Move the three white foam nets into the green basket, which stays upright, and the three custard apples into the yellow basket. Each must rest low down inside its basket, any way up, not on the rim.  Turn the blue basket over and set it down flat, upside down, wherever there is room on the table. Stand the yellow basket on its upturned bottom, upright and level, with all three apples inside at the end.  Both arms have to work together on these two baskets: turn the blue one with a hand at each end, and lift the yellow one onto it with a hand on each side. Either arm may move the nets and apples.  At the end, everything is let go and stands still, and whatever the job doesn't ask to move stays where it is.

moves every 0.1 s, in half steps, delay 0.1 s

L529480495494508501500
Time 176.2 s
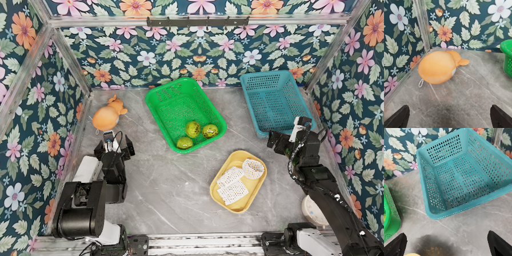C558 R583693367500552585596525484094 L418708371470521593596505529094

L557460488490516503500
L607458479484530505500
L636472473477540507500
L653506468463544512500
L652526463456542514500
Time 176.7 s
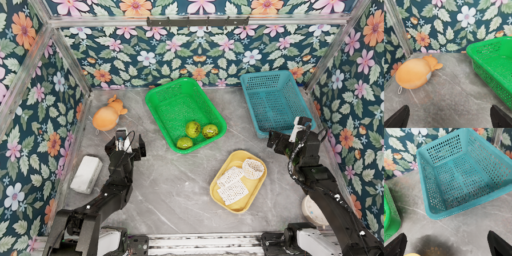C558 R583693367500552585596525484094 L438700369490524597599507509094

L649524460457540517500
L644518459459540517500
L640512459462538516500
L642510460465538516500
L644516459464538518500
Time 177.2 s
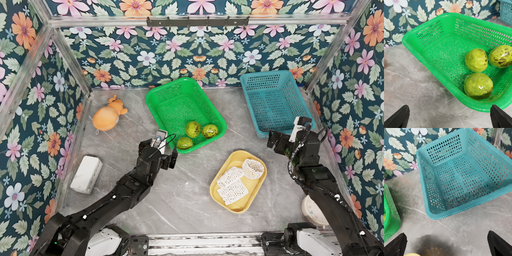C558 R583693367500552585596525484094 L473701361520545587595513471094

L644516459465540519500
L647510459467542520500
L650508459469544521500
L654506457470546523500
L654508454470546523500
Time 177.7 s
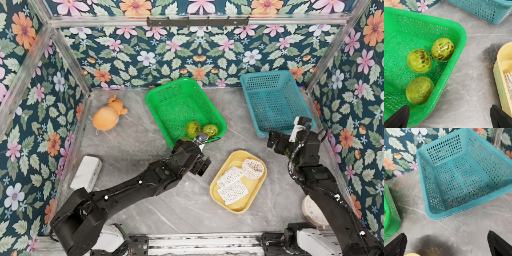C558 R583693367500552585596525484094 L506702355538563567580515441094

L650510451471548525500
L649510450471550525500
L644510449472550527500
L636512448471550528500
L608516451475544526500
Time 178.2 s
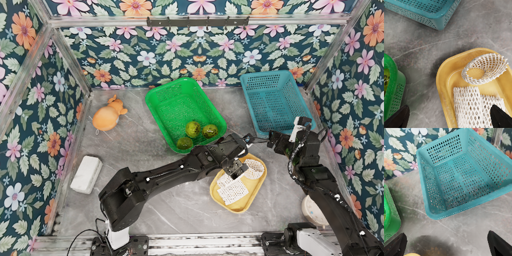C558 R583693367500552585596525484094 L541701348547577543556512418094

L580518455479538524500
L531522463483524522500
L502518474488514516500
L487514480491508511500
L490510487494506508500
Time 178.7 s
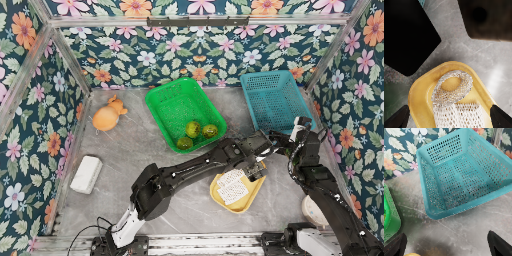C558 R583693367500552585596525484094 L556702344547584529541509409094

L493504492496504505500
L496504495
hold
hold
hold
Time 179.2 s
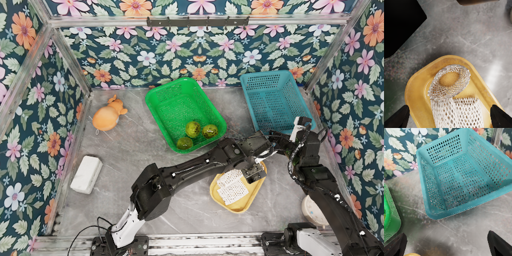C558 R583693367500552585596525484094 L554703342544586526538507408094

hold
hold
hold
hold
hold
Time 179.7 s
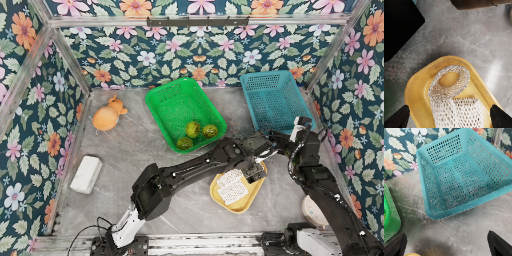C558 R583693367500552585596525484094 L554704342544586525538507408094

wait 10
R542500494500514500500
R585500487500528500500
R629500480500542500500 L510528507
R643500474500548500500 L519560515
R632500475500544500500 L524586518
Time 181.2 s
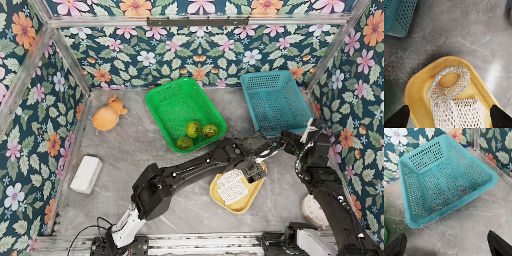C558 R597692365514552584592525469094 L555704343545585526538508408094

R621502477500540500500 L522606517
R574502486500524500500 L517598513
R535502497500512500500 L516580512
R506494505 L511546509
R501494506 L505524506
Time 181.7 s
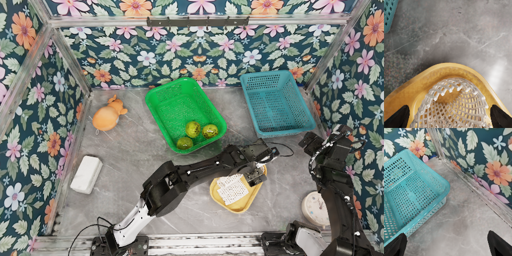C558 R616693361532553578583524449094 L559721345544586525538507408094

R501492506 L500512503
R501492506 L496512502
R501492506 L493512500
R501492506 L493508500
R501492506 L496504502502500501460
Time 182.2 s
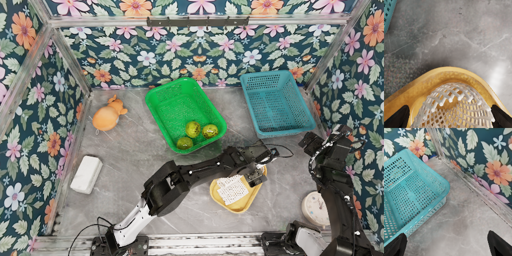C558 R616694361532553578583524449094 L560723345545586525538507408094

R499492504 L496502502500500500460
R500492503 L499500502500500500466
R500494503 L499498502500500500487
R502494501 L500496500500500500493
R502494501
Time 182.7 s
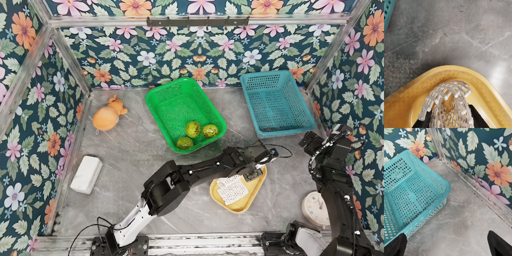C558 R616693361532553579583525450094 L560724346545586525538508408043

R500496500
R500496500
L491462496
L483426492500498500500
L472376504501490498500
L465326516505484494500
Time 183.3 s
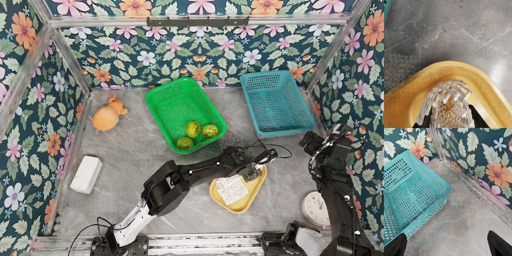C558 R616693361532552579583525450094 L558723345542587524538507408042

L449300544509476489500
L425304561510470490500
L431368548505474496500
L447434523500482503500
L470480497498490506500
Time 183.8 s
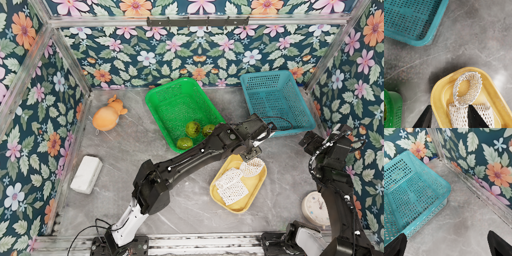C558 R616693361532552579583525450094 L551693355545583533548509413042

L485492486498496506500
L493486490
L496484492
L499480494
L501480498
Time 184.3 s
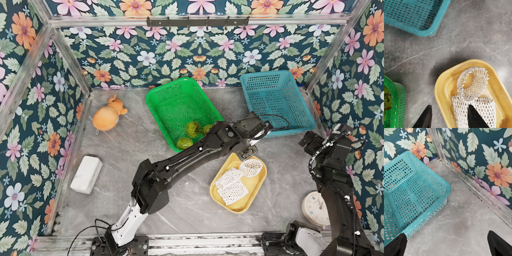C558 R616693361532552579583525450094 L548694354541585532550509414042

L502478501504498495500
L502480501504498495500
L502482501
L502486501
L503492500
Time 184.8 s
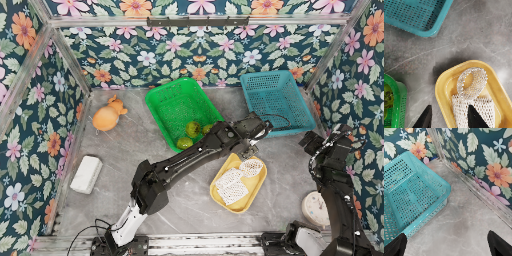C558 R616693361532552579583525450094 L548692354541585534551509415042

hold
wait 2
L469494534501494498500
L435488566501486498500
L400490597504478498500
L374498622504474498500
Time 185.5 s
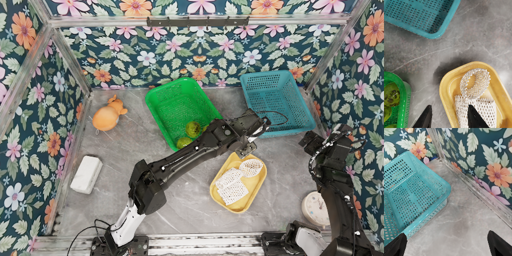C558 R616693361532552579583525450094 L546690356542584536553509416042

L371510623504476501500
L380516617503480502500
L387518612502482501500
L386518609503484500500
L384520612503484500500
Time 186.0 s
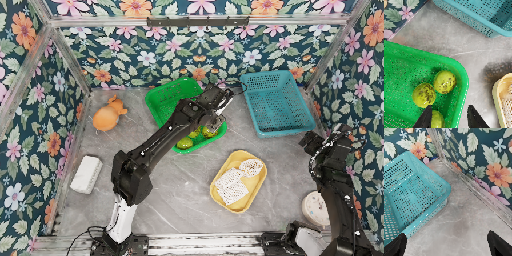C558 R616693361532552579583525450094 L517687384532581549572513432042

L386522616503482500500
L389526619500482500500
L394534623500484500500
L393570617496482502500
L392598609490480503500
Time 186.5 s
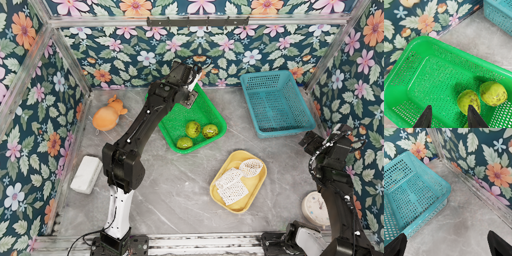C558 R616693361532552579583525450094 L492682409525575561584515448042

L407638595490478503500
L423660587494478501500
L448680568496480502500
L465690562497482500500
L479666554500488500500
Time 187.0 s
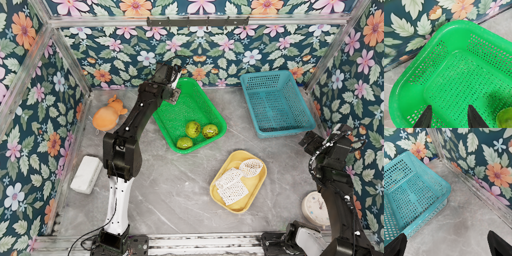C558 R616693361532552579583525450094 L475701424515577563591515460042

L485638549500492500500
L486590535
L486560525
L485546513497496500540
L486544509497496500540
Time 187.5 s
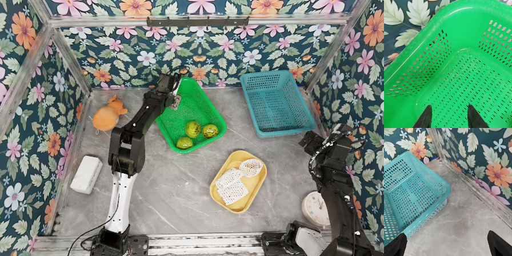C558 R616693361532552579583525450094 L475716429513576564592515463042

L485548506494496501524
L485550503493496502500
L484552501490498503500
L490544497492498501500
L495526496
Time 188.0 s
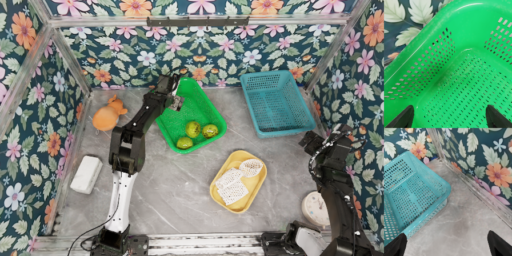C558 R616693361532552579583525450094 L473720431512576564592515465084

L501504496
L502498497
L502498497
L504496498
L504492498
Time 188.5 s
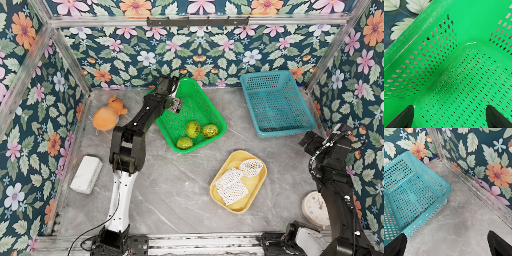C558 R616693361532552579583525450094 L472723430511577563593515465084

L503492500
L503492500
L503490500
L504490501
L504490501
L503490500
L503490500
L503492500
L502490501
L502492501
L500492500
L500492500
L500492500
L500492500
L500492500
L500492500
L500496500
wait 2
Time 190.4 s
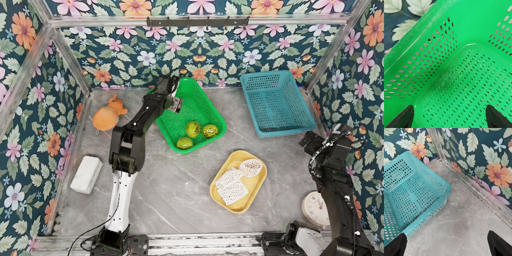C558 R616693361532552579583525450094 L472721430511577563593515465084

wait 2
L501468486
L502434471
L524404445499512502496
L546386427496524502500
L589422397492538504500
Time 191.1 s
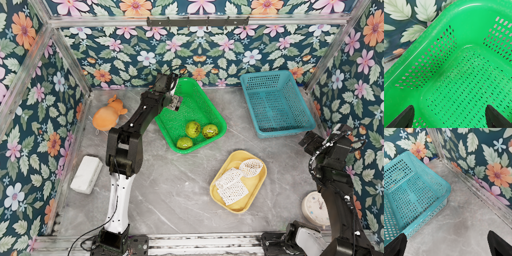C558 R616693361532552579583525450094 L473711427512576564592515465082

L616470375488548506500
L630518360483552509500
L630536360483552509500
L626528368486552509500
L621516371490550507500
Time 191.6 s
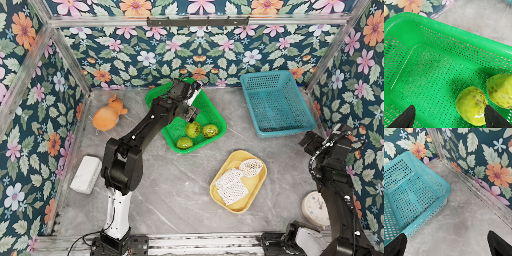C558 R616693361532552579583525450094 L494702405526578556581514442080

L622504374494550505500
L620504373494550505500
L621508371492548507500
L620512370491548508500
L616516368491548508500
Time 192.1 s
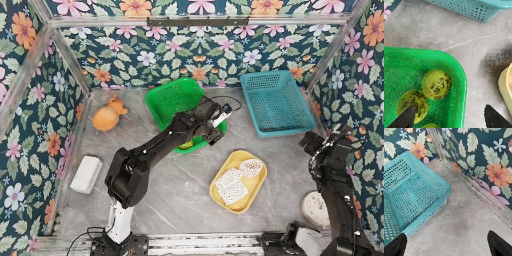C558 R616693361532552579583525450094 L522703377542581541555513418080

L615514369490548507500
L612510379492546507500
L609512390492544507500
L588528411490536510500
L565548429489530514500
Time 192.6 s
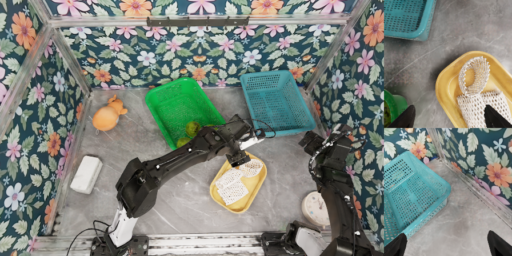C558 R616693361532552579583525450094 L547698352553581526529512405080

L532552459489518514500
L513546480492510514500
L501540496494506511500
L503536500496506509500
L503536500496504509500
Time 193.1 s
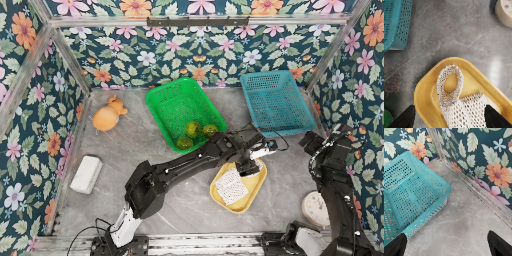C558 R616693361532552579583525450094 L553700344552583519520510403080

L503536500496504509500
L503534500495504506500
L500524497496504505500
L500508500
hold
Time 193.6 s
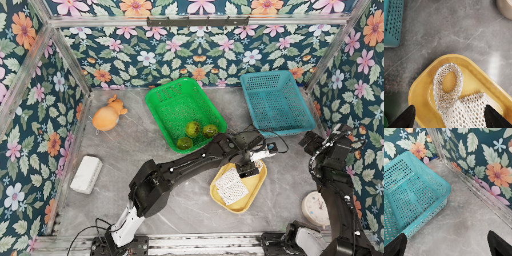C558 R616693361532552579583525450094 L553705344550585516518508402080

hold
hold
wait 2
L510530507
L521562511
L527588513
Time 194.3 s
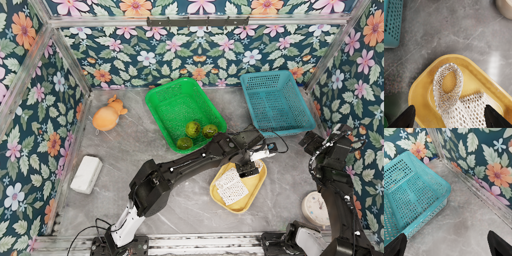C558 R616693361532552579583525450094 L554706344550585516517508402080

L527604513
L523594510
L523574510
L518540506
L512518504
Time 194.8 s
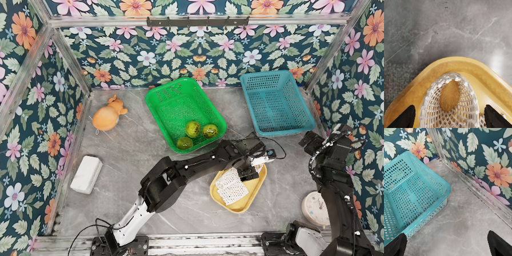C558 R616693361532552579583525450094 L557723347548586515517507402080

L506508499
L502508497
L498510496
L498510496
L496508495499498502460
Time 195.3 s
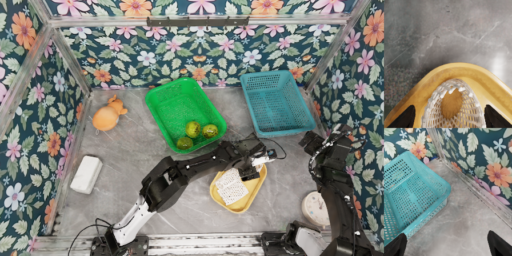C558 R616693361532552579583525450094 L559724347550585516517508402080

L500502497500498500460
L500500500500498500474
L499500502500498500494
hold
hold
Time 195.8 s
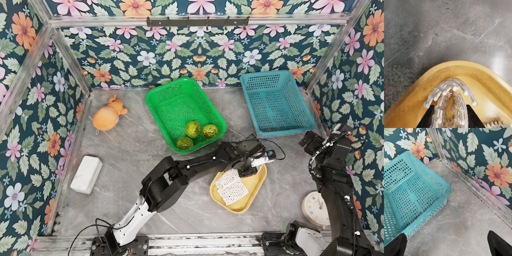C558 R616693361532552579583525450094 L559725347550585516517508402036

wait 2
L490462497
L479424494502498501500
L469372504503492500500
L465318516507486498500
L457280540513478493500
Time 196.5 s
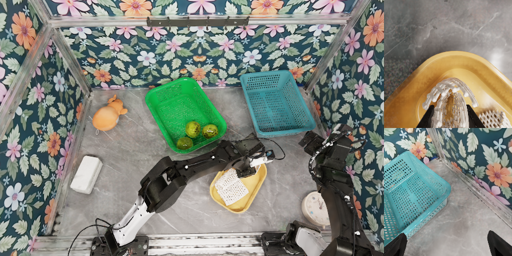C558 R616693361532552579583525450094 L556724346546587514518506402036

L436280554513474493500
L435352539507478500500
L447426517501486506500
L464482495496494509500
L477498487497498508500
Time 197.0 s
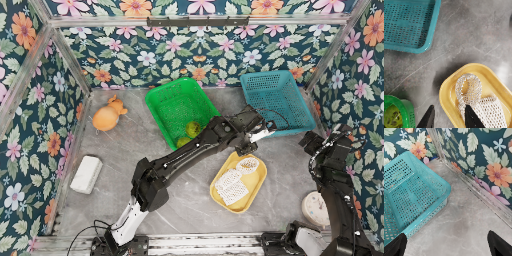C558 R616693361532552579583525450094 L550690356549583527531512406036

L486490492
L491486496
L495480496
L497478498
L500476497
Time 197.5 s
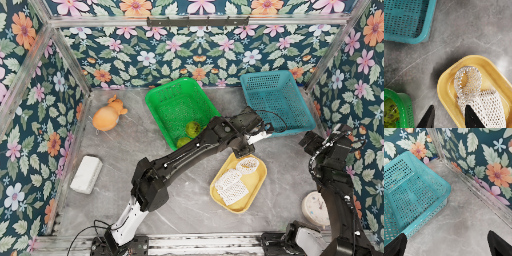C558 R616693361532552579583525450094 L548693355545585525531511406036

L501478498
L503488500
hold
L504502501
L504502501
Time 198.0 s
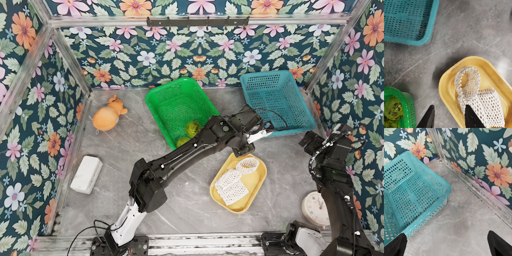C558 R616693361532552579583525450094 L547689354547584527532512406036

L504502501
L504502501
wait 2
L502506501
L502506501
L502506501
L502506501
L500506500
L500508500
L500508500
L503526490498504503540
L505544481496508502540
